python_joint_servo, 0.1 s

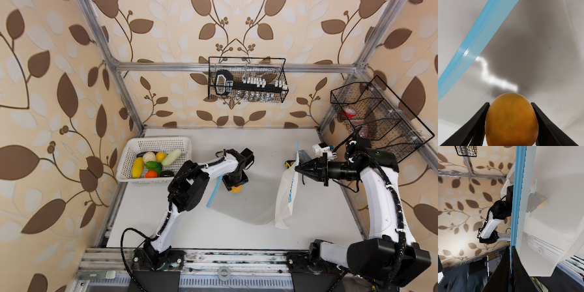R joints -15 73 79 -86 -65 12, 238 -210 323, 30 86 -41, -15 -38 -91, 3. L joints -44 129 101 -58 2 -71, 321 -11 31, 3 -7 -100, 44 -90 7, 62. Camera -123 62 889, 63 1 -78, 1 -100 0
right.servo_j([-0.260, 1.273, 1.375, -1.495, -1.142, 0.209])
right.gripper.move(0.003)
left.servo_j([-0.769, 2.259, 1.767, -1.013, 0.029, -1.238])
left.gripper.move(0.062)

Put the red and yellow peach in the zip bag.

right.gripper.move(0.000)
left.servo_j([-0.768, 2.260, 1.767, -1.012, 0.032, -1.237])
